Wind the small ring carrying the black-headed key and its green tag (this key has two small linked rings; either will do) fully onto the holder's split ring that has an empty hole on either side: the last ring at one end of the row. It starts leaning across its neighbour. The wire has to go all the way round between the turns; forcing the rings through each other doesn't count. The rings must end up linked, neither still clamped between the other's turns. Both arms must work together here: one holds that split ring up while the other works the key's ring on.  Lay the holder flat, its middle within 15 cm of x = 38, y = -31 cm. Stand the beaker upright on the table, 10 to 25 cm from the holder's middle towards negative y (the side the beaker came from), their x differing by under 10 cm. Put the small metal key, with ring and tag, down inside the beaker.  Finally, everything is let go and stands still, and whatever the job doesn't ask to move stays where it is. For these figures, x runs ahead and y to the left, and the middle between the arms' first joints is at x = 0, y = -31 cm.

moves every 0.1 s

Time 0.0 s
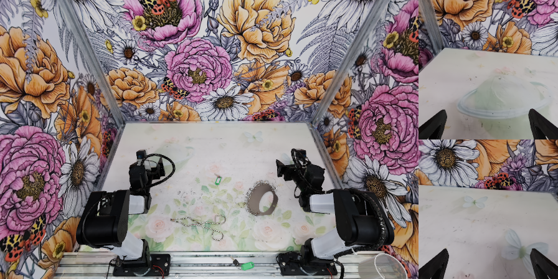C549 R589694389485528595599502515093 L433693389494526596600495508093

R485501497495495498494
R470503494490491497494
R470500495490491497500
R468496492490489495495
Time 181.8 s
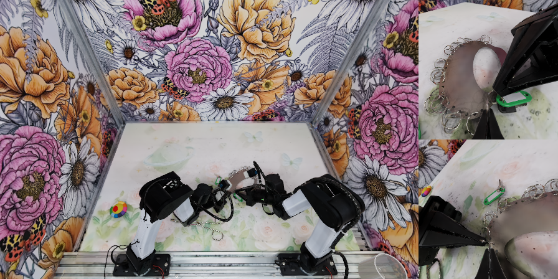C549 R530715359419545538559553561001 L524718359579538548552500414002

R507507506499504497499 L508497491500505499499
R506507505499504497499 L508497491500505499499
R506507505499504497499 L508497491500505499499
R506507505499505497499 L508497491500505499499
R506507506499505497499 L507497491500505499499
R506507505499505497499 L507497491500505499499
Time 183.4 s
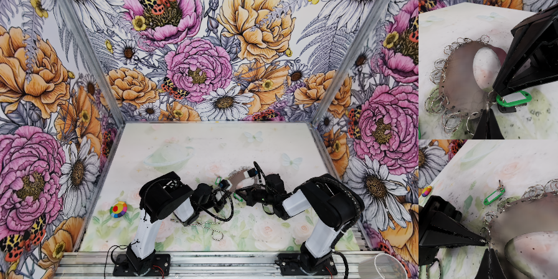C549 R530715359419545538558553562001 L524718359579538548552500414002

R503503503499502498499 L503498497500505499499
R503503502 L502499498500505499499
R502502502 L502499499501504499499
R502502502500502499499 L501499500501504499499
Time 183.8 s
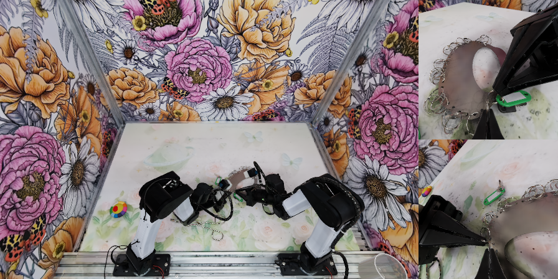C549 R530715359419545538558553562001 L524718359580538547551499414002

R502501501 L501499501501504499499
R501501501500501499499 L500499501501503499499
R501500501 L499500502501503499499
R500500500 L499500503
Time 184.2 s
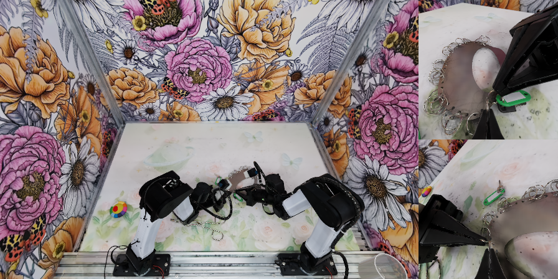C549 R530715360419544539558553562001 L524718360581538545549499413002

R500500500500500500499 L498500504
L498500503
L498500503
L498500503
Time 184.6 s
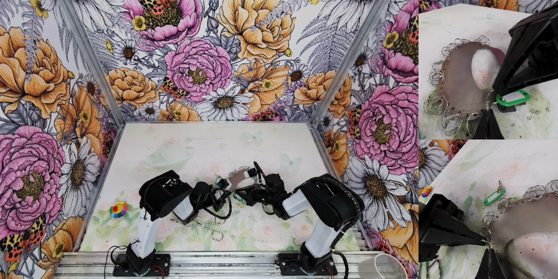C549 R530714360419544539558553562001 L524718360582537544548499412002

L498500503
L498500503
L499500503
L499500503
L499500503
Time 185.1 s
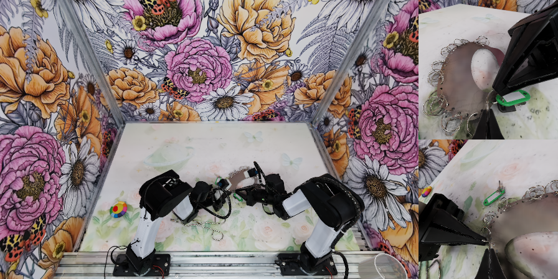C549 R531714360419544539558553562001 L524718360582537543547499412002

L498500503
L498500503
L499500502
L499500502
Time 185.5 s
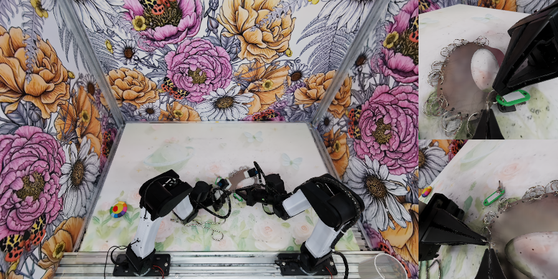C549 R531714360419544539558553562001 L524718360582537543547499412002

L498500502
L498500503
L498500504
L497500504
L497500505
L496500505500497500499
L496500506500497500499
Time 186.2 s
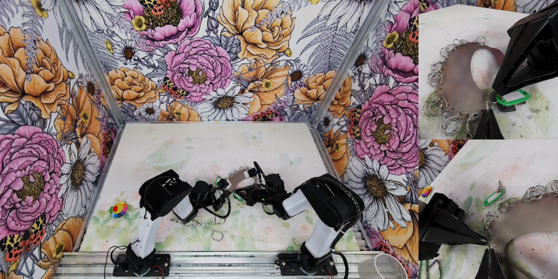C549 R531714360419544539558553562001 L524718360583537542546499411002

L495500506500496500499
L495500507500496500499
L494500507500496500499
L494501507500496500499
L494500507500496500499
L494500507500496501499
L495500507500496501499
L494500507500496501499
L494501507500496501499
L494500507500496501499
L494501507500496501499
L494501507500496501499
L494501507500496501499
L494501507500496501499
L494501507500496501499
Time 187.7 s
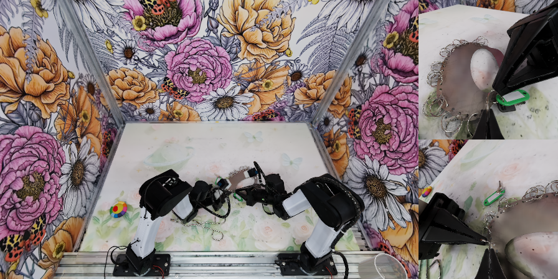C549 R530714360419544539558553562001 L524718360583537542546498411002

L495500507500496501499
L495501507501496501499
L495501507501496501499
L495501507501496501499
L495501507500496501499
L495500507501496501499
L496501506500496501499
L496501505500496501499
L496501506500496501499
L495501506500496501499
L495501506500496501499
L496501506500496501499
L496501506500496501499
L496501506500496501499
L495501506500496501499
L495501506500496501499
L496501505500496501499
L496501505500496501499
L496501505500496501499
L496501506500496501499
L496501506500496501499
L496501506500496501499
L496501505500496501499
L496501505500496501499
L496501505500496501499
L496501505500496501499
L496501505500496501499
L496501505500496501499
L497501505500497501499
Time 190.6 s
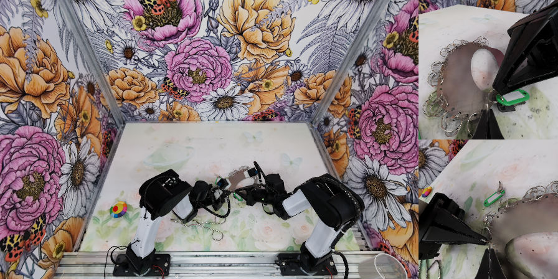C549 R530714360419544539558552562001 L524718360583537542546499411002

L497501504
L498500503
L498500503
L498500503
L498500503
L498500502
L498500502
L498500502
L498500502
L498500502
L498500502
L498500502
L498500502
L498500502
L498500502
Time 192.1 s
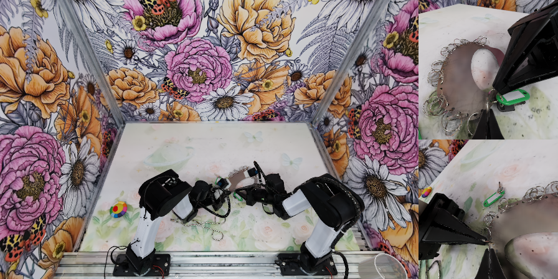C549 R530714360419544539558552562001 L524718360583537542546499411002

L499500502
L499500502
L499500502
L499500501
R500501498 L500500500
R499501498 L500500499
R499501498 L501500498
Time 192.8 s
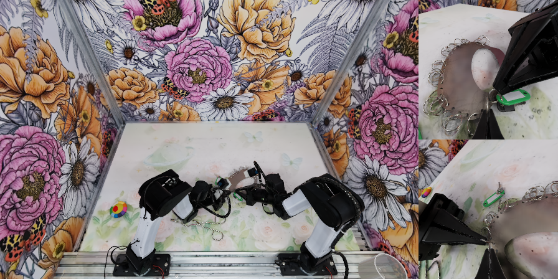C549 R530714360419544539559552562001 L524718360582537543547499412002

R499501498 L501500497
R499500498 L501500496
R499500498 L501499496
R499501498 L501499496
